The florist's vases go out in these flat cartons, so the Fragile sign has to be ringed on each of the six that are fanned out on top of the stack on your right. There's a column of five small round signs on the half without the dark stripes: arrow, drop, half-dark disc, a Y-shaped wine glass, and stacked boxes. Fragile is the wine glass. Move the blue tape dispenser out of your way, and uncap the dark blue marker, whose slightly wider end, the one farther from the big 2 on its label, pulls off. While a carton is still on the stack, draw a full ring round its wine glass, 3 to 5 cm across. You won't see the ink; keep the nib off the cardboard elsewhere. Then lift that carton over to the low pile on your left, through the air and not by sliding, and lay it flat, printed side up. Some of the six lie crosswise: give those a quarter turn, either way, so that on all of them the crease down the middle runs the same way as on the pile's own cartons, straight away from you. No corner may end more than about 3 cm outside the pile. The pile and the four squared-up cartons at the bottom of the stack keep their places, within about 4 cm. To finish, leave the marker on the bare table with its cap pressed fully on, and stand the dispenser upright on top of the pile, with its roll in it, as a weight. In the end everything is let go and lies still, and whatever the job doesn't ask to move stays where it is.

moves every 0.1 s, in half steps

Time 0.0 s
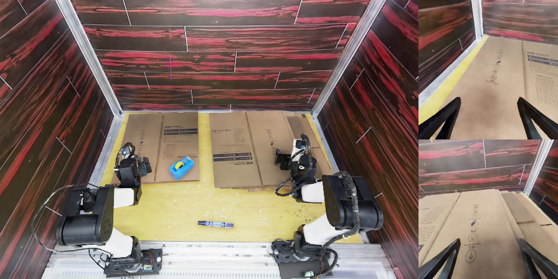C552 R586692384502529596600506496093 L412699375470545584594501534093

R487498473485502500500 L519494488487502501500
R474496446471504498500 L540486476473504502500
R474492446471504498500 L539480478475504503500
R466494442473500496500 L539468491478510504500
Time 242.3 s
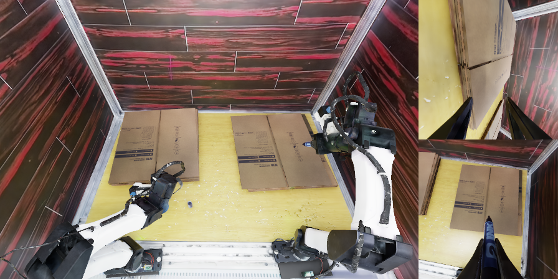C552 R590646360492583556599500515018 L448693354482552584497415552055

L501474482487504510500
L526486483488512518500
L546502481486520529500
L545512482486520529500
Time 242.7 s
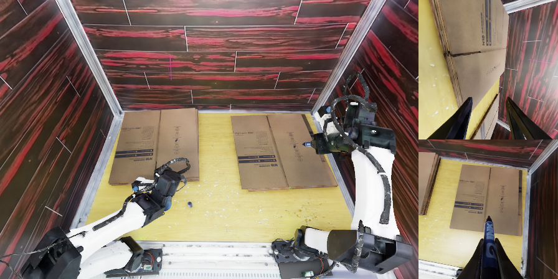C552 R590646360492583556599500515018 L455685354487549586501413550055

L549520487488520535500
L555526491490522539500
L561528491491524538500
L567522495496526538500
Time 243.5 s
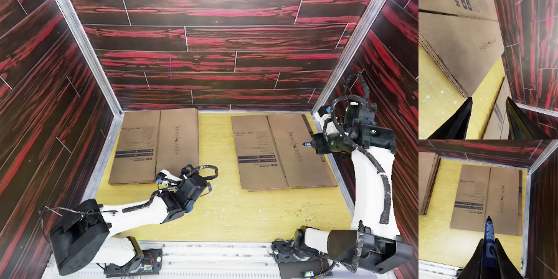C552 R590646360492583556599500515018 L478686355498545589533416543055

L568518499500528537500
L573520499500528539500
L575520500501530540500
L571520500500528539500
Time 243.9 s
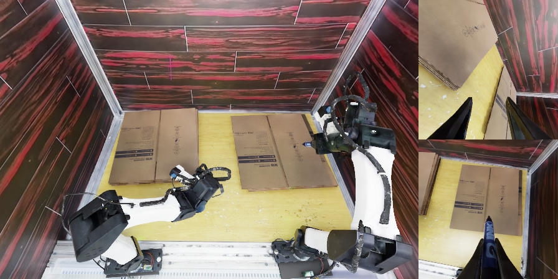C552 R590646360492582556599500515018 L491686356505542590548420535055

L573522499500530539500
L577524497501530540500
L574526496500530539500
L578528495501532540500
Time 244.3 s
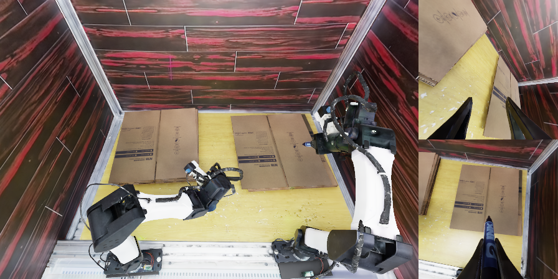C552 R590646360492582556599500515018 L503685358512539591561425525055

L580528496499534541500
L578530495498534539500
L583534493499536541496
L587538491497538542500
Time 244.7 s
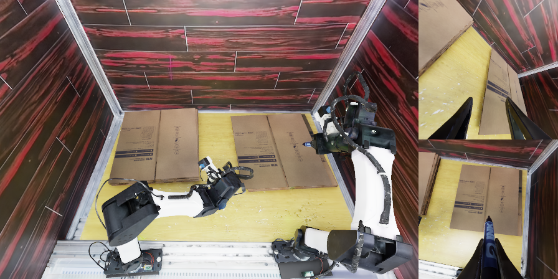C552 R590646360492582556599500515018 L515684359519537591572432513054

L582540491497536542500
L586540489497536542500
L588542489498538544500
L582544489497536542500
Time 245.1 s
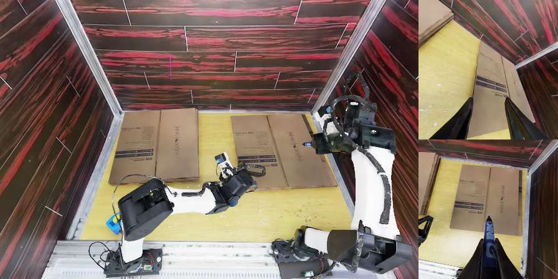C552 R590646360492582556599500515018 L529683361527536589580440501052

L583550486498538544500
L585554486497538546500
L580556485497538546500
L553556481509546576500
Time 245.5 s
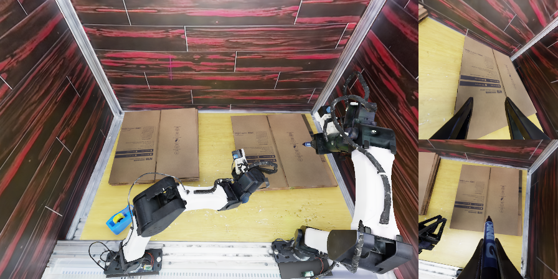C552 R590646360492582556599500515018 L542683362534536587586450487052

L522558478523554605500
L506558478534560629500
L505556481543564640500
L505554481544568644500
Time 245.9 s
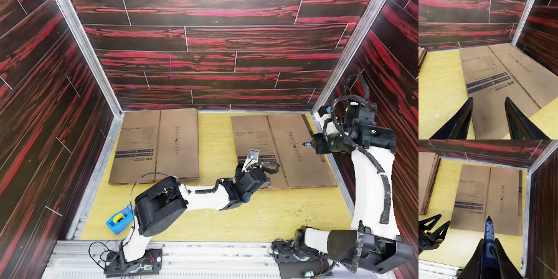C552 R590646360492582556599500515018 L543683362535538586592502461052

L505552481548568647500
L505552481548570647500
L506552483548570647500
R510514524504506499490 L506552483543562634500
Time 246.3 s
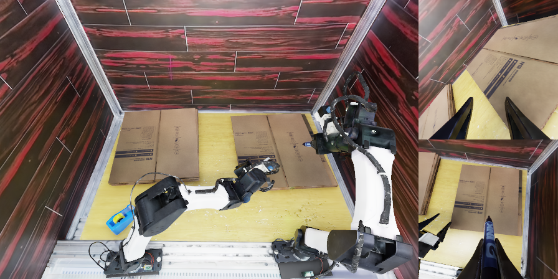C552 R590646360492582556599500514018 L543684362535538586558563448052

R520528550506514500490 L506552483535556620500
R527542573510520498490 L506552483530550607500
R527540567508520499490 L506550483521540586500
R520542565507518497490 L506562483511530560500
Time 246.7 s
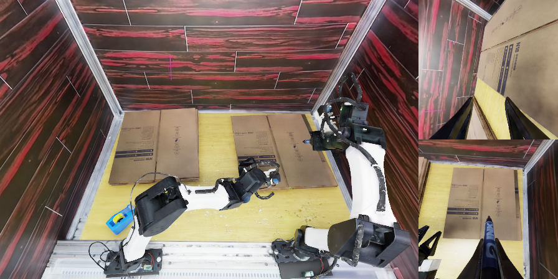C552 R594652368497581558600499506018 L543684362535538586515588455052

R516544567506516498490 L506576483501520540500
R515558569504516499490 L506588483496514527500
R514554557502514499490 L506586483494512522500
R513554555502516499490 L503588481492510518500
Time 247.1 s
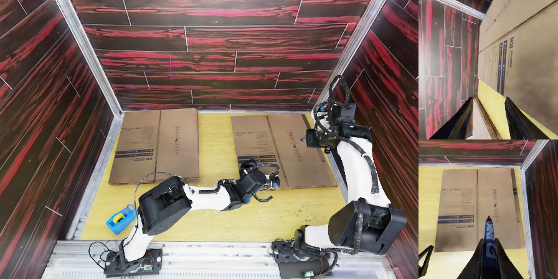C552 R596661376501582557600499499018 L544688362535538586506590457052

R512552558503516501490 L501590480491510516500
R513564566503516501490 L501596480491508514500
R509554550500512500490 L501590480491508514500
R508556546498512501490 L499586481491508514500
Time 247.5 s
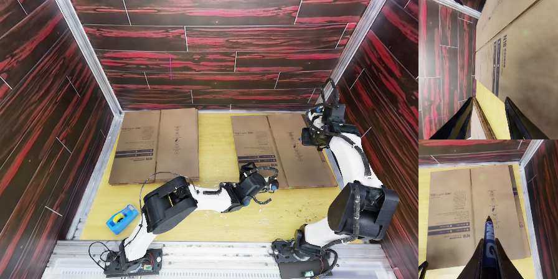C552 R598670384504583556600500493018 L544694362535539585505590457052

R507554549498512501490 L498582479491508514500
R507564551498512501490 L496584478491508514500
R506558541496510500490 L496582478489508515500
R503548533497510499490 L495578476490508517500
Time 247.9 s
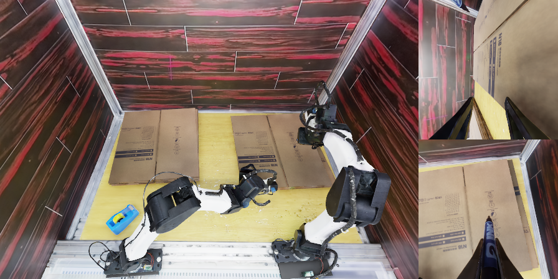C552 R600679391506584553599500488018 L544697362535539585504590457052

R501540530497508499490 L495572476490508517500
R500538528497506499490 L495568476489510515500
R501536525497506499490 L493570477488510518500
R501526523 L493570477488510518500
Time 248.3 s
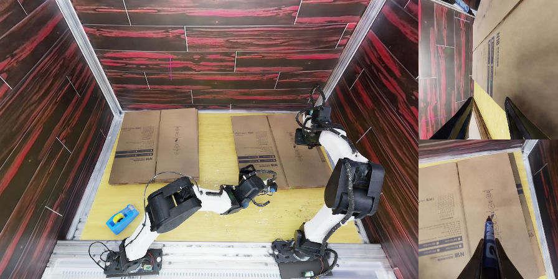C552 R601685394507586551599501485018 L544698362535539585504590457052

R498516522 L493568477488508518500
R497514520502504499490 L493570477488508518500
R497514519 L493572477488508518500
R497516519499502498490 L492572475488508518500
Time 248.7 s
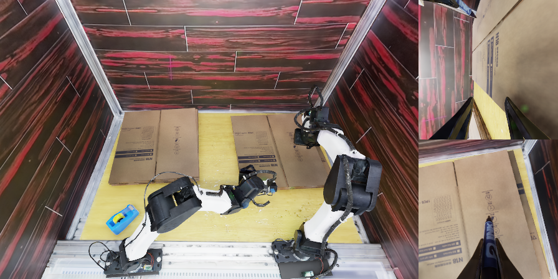C552 R601688395508586550599501483018 L544699362535540585503590457052

R497514519499502498490 L490572476488508518500
R496508517 L490570476488508518500
R497502514 L493568477488508518500
R496496512 L493566477488508518500
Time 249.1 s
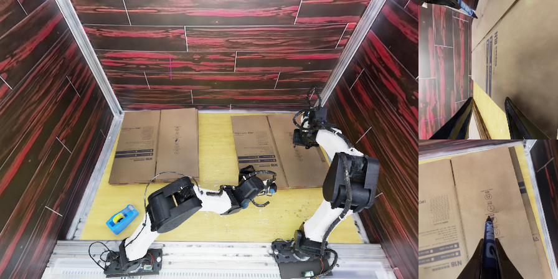C552 R601690396508587549598500483018 L544699362535540585503590456052

R496496512 L493566477488508518500
R496496510 L493566477488508518500
R496498510 L492560480490508517500
R495498509 L493544483492506512500
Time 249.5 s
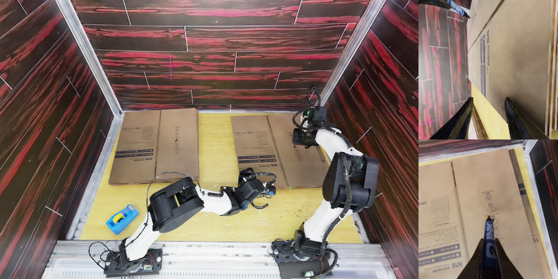C552 R601690397509586550599500483018 L543703361534542584500589455052

R498500505 L494534485494504511500
L495534487494504511500
L493534488493504509500
L493532488493504509500
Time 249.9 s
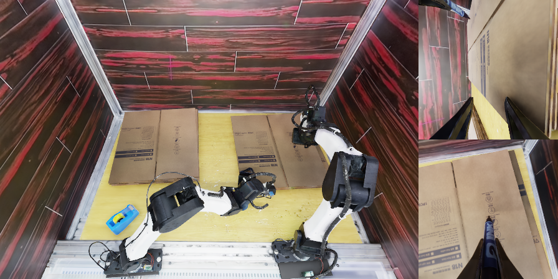C552 R600690397509586550598500483018 L543703360535542584500589455052

L495532487493504509500
L496530489494504511500
L496528489493504509500
L496528489493504509500
L496526489493504509500
L496526489493504509500
L496528489493504509500
L496526489493504509500
L496526489493504509500
L496526489493504509500
L496526489493504509500
L494528490493504509500
R503510501496500501490 L496528489493504509500
R506520500494502502490 L494528490493504509500
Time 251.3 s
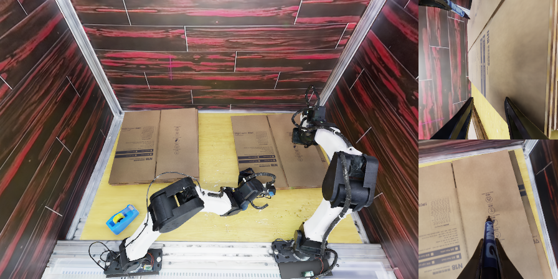C552 R601690398509586550598500482018 L543703360535542584500589455051

R510528494492504501490 L496530489493504509500
R516532485490504502490 L494528490493504509500
R526526483492506501490 L494528490493504509500
R530524484493508503490 L494528490493504509500
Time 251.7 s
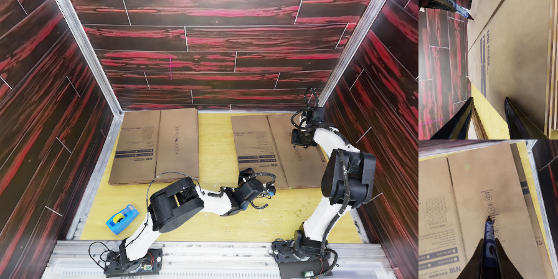C552 R602693398509588547598500482018 L543703360535542584500589455051

R539520489494510502490 L494530490493504509500
R539516495496510501490 L494528490493504509500
R535514506496508500490 L494530490493504509500
R532514511497508499490 L494528490493504509500
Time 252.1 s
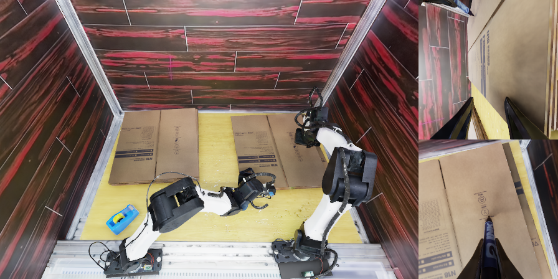C552 R606694399510588547598500479018 L543703360535542584500589455051

R524514516 L494530490493504509500
R517514517497504499490 L494528490493504509500
R509514518498500501490 L494530490493504509500
R500514515 L494530490493504509500
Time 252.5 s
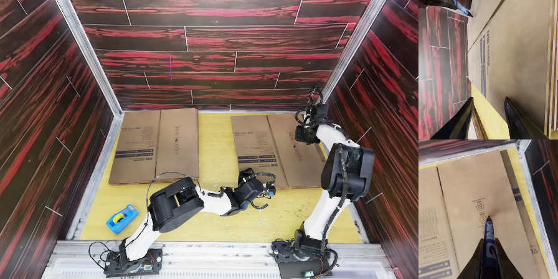C552 R607694404511587548598500478018 L543703360535542584500589455051

R488514513496496501490 L494528490493504509500
R480514510496494500490 L494530490493504509500
R471514503496492500490 L496528489493504509500
R462514498494492500490 L494530490493504509500
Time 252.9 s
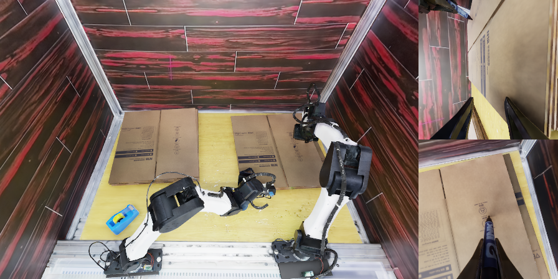C552 R605694406511587549598499480018 L543703360535542584500589455051

R461512490494492502490 L494528490493504509500
R465512482494492502490 L494528490493504509500
R473510470493494503490 L494528490493504509500
R477510460493496503490 L494528490493504509500
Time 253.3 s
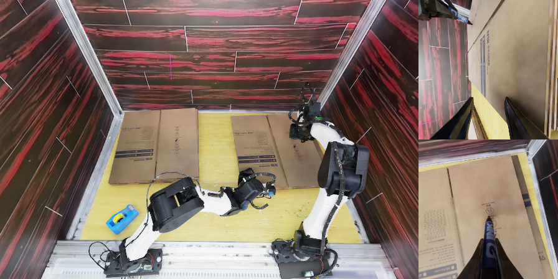C552 R601694407510586550598499483018 L543703360535542584500589455051

R479508448493496503490 L496528489493504509500
R482508438491498504490 L494528490493504509500
R492508436489500504490 L494528490493504509500
R502506439489502504490 L494528490493504509500
